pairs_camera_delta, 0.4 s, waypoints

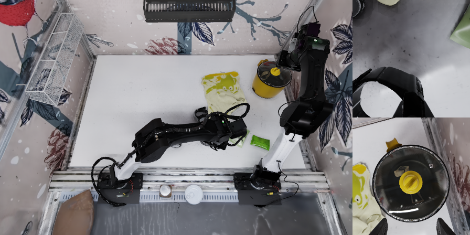R 488 -236 899, 14 -1 99, 96 24 -14, 55. L 170 110 912, 6 25 97, 92 36 -15, 18. Camera 931, -1 -46 -89

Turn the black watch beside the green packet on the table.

R: rotation rx=+0.0 ry=+0.0 rz=-0.1 grip=+1 | L: position x=+3 y=-1 z=-3 rotation rx=+0.1 ry=+11.8 rz=+20.2 grip=-7
